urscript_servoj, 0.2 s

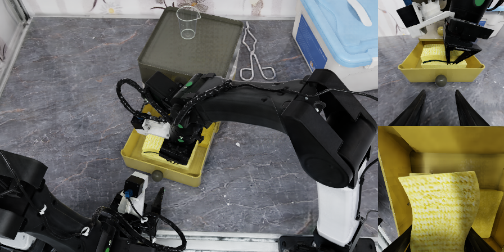R joints 54 111 78 -46 -3 -19, 224 25 57, 7 18 -98, 96 -28 1, 64. L joints -100 95 19 3 -71 -72, 122 83 53, 91 -27 -30, -29 -96 -1, 54. Camera -146 -26 773, 52 3 -85, 4 -100 -1
servoj([0.9402, 1.9309, 1.3608, -0.7956, -0.0442, -0.3350]) # right
rq_move(83) # right
servoj([-1.7375, 1.6625, 0.3277, 0.0490, -1.2465, -1.2579]) # left
rq_move(108) # left

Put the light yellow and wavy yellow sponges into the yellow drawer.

servoj([0.9347, 1.9737, 1.2790, -0.6719, -0.0353, -0.3405]) # right
rq_move(85) # right
rq_move(107) # left
